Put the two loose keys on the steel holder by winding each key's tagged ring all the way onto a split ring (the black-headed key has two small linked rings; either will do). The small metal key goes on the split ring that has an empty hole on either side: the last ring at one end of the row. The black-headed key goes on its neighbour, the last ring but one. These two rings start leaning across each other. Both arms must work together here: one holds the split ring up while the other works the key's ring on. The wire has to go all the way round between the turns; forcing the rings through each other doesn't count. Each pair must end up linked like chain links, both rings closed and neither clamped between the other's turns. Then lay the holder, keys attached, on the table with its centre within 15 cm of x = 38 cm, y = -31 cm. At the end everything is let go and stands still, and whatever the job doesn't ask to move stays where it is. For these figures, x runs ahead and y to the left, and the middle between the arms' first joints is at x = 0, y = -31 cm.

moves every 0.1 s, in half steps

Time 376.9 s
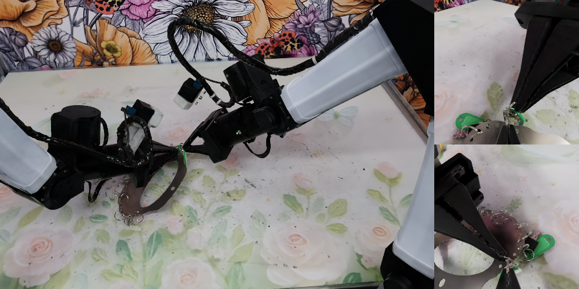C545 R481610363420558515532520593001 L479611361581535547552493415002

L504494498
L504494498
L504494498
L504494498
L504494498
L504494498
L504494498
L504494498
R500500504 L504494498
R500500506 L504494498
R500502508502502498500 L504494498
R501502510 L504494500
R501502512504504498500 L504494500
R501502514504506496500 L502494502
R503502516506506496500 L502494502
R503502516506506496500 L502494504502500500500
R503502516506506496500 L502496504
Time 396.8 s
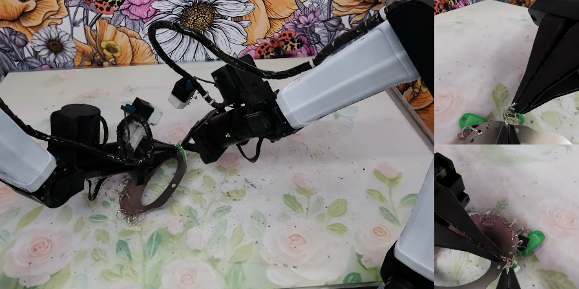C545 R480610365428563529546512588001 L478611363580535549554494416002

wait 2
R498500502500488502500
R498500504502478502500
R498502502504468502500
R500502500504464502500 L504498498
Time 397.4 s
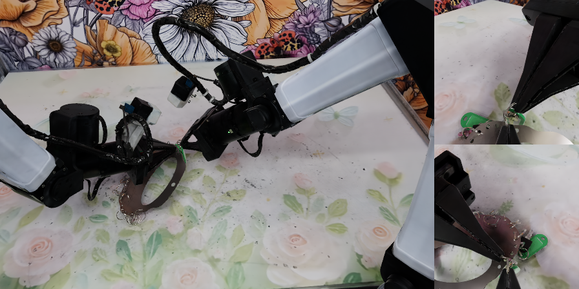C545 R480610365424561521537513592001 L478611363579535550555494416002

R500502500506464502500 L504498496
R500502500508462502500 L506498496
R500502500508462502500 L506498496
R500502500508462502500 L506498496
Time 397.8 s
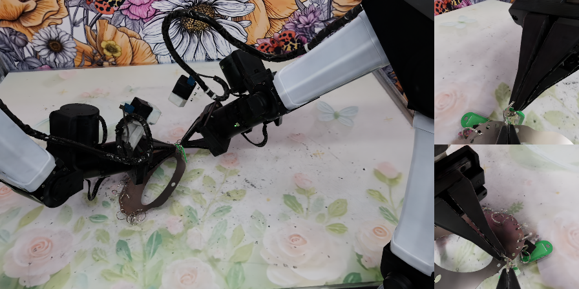C545 R480610366420559507519514597001 L478611363579535550555494417002

R500502498508474502500 L506498496
R500500498508484500500 L506498494
R502500500508494498500 L506498494
L506500494
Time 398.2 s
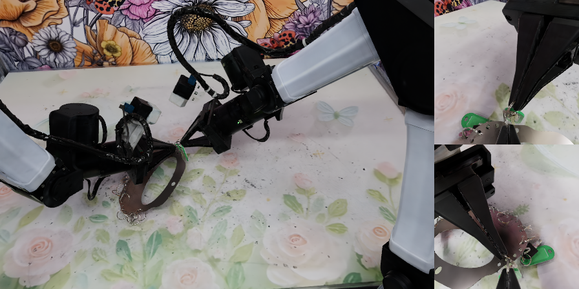C545 R480609366418558502510511599001 L478610363579535550555495417002

R504502502 L506500494
R504502502 L506500496
R504502502 L504500496
L504500496
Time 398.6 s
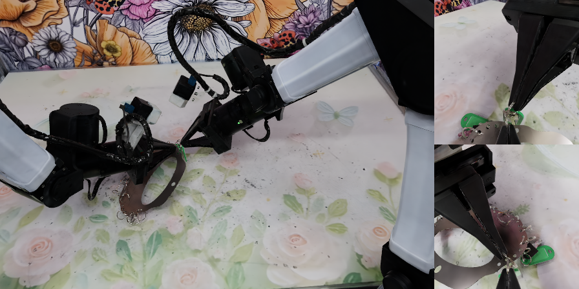C545 R480610365419558501509511599001 L478610363580534550554495416002

L504500496
R500498504 L502504498
R500496506 L496512502
R498496506 L496512502
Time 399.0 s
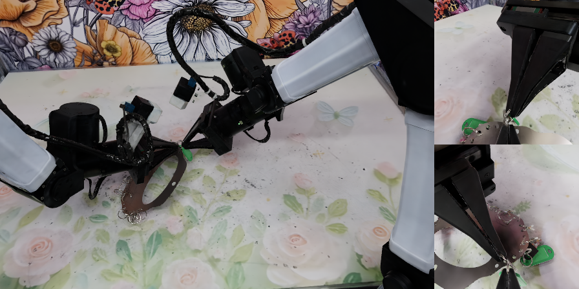C545 R480610365419559501509512599001 L479609363581533549553496415002

R498496504 L496512500
R498496504 L496510500
R498496504 L496510500
R498496504 L496510500
R498496504 L496510500
R498496504 L496510500
R498496504 L496510500
R498496504 L496510500
R498496504 L496510500
R498496502 L496510500
R498496502 L496510500
R498496502 L496510498
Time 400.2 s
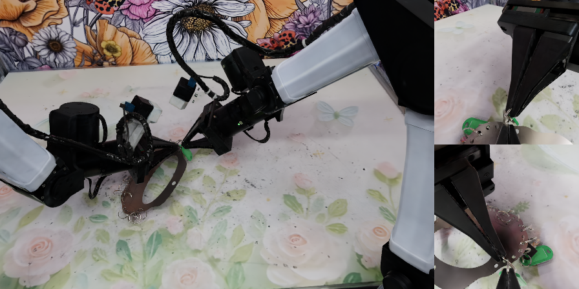C545 R480610365419559502510511599001 L479609363581533549553495415002

R500496502 L498510498
R500496502 L498510498
R500496502 L498508498
L498508498
L498508498
L498504500
R498498500 L496500504500498502500
R496496502 L496502506502496502500
R494494504502498504500 L494502508502494502500
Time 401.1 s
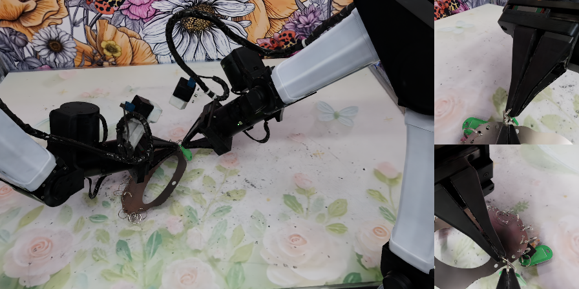C545 R480611366419559502510510599001 L479609363581533549553495416002

R494490508504500504500 L491502510502492502500
R493490510506498506500 L489502511502490504500
R494490506504498506500 L489504509502490504500
R494492504 L492504508500492504500
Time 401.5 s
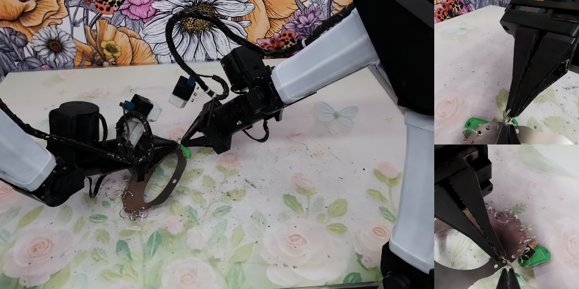C545 R480610367419559504510508599001 L479609364580533551555497416002

R494492500 L492506506500494504500
R494494500 L492506504498494504500
R494494498 L492508504498494504500
R494494498 L494506504498494502500
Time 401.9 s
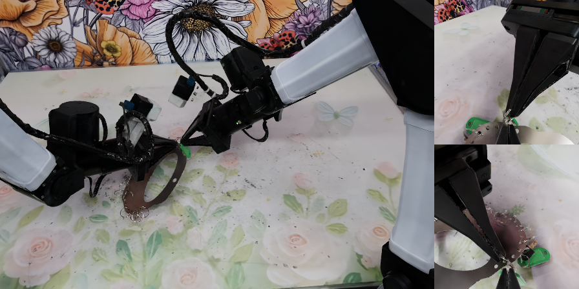C545 R480610367419558504510507599001 L478609365579533552556497417002

R496494496 L494506502
R496494496 L494506500
R496494496 L496506500
R498496496 L496506500
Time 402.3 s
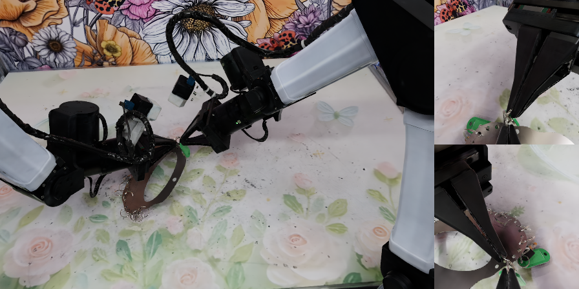C545 R479610367418557504510507599001 L478609365578533553557497418002

R498496496 L496506498
R498496496 L496506498
R498496496 L496506500
R498498498 L498506500
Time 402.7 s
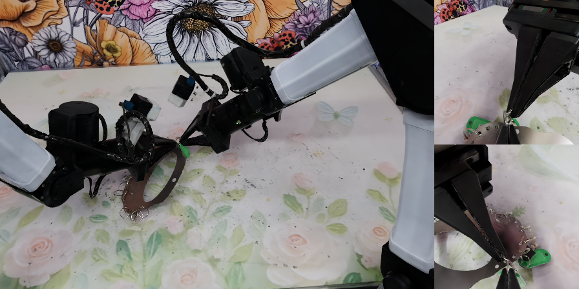C545 R479610367418557504510508599001 L478609365578533553557497418002

R498496498 L498506500
L498506500
R500496498 L498506502
L498506502
L498506502
R498496498 L498506502
L498506502
R500498498 L496506502
R498496500 L496506504500496502500
R498496502502500500500 L494506506
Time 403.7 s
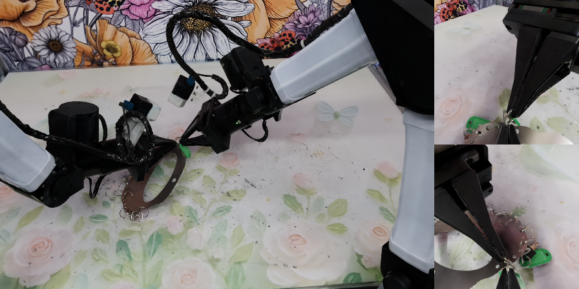C545 R479610367418557503510508599001 L478609365578533553557497418002

R498496502 L494506506
R498496502 L494506506
R498496502 L494506506
R498496502 L494506506
R500496502 L494506506
R500496502 L494506506
R500496502 L494506504
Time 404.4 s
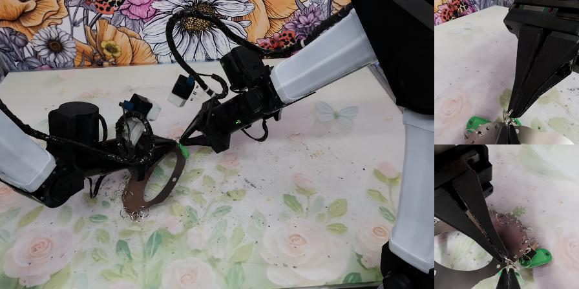C545 R479610367418557503510508599001 L478609365578533553557497418002

L496504504
L496504504
L502492502
R515526487492504492500 L505462514514500495500
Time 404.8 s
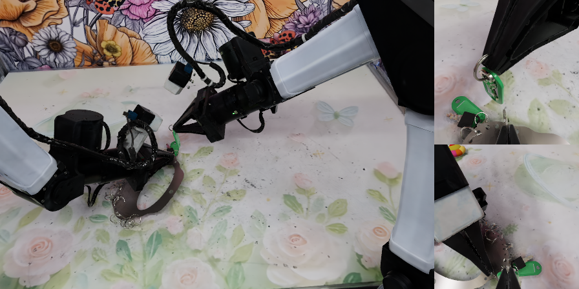C545 R476603370414551506507501600001 L476616363576542551558492419002

R521546479487504485500 L507450520520500493500
R521548479485504485500 L507450520520500493500
R521544483487504485500 L507450520518500493500
R517534489491504489500 L507456518518500493500
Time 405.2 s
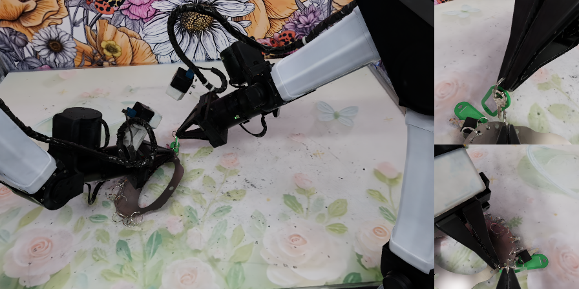C545 R478606368416554504508505600001 L477613363576539552558494419002

R510524493494504492500 L505466516514500495500
R506516496496502494500 L501480510508500496500
R504512496 L502484508506500496500
R504512496 L504484506506500496500
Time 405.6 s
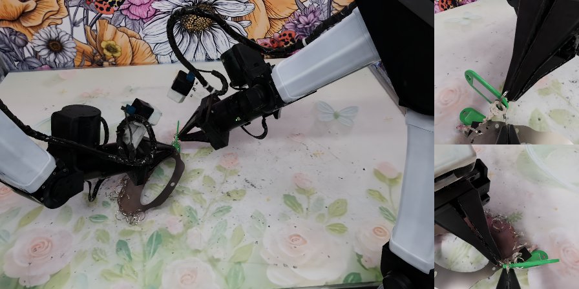C545 R478607368417556505510505599001 L477612364577537552558496419002

R504510496 L504484506506500496500
R504510496 L504486506506500496500
R502508494 L502486508506498498500
R498506492 L502490508
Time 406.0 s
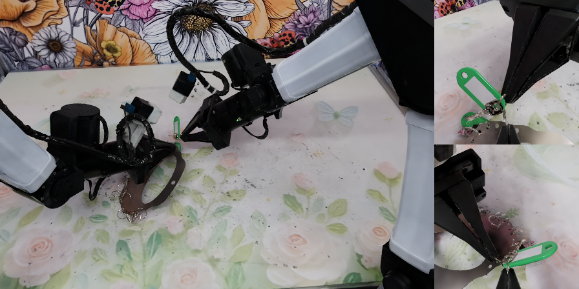C545 R480608369418557507511505599001 L478611364578535552557497418002

R496502492 L498496506
R496502492 L498496506
R496502492 L498496506
R496502492 L498496506
R496502492 L498496506
R496502492 L498496504
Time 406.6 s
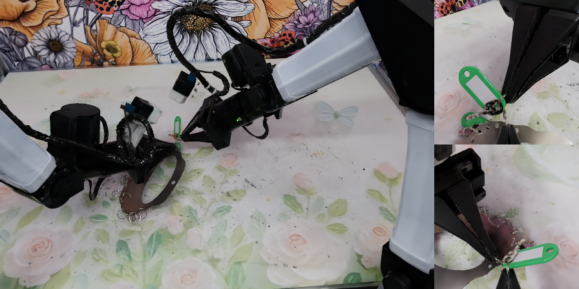C545 R480608369418557507512505599001 L478610364578535552557497418002

R496502492 L500496504
R496502492 L500496504
R496502492 L500496504
R496502492 L500498504
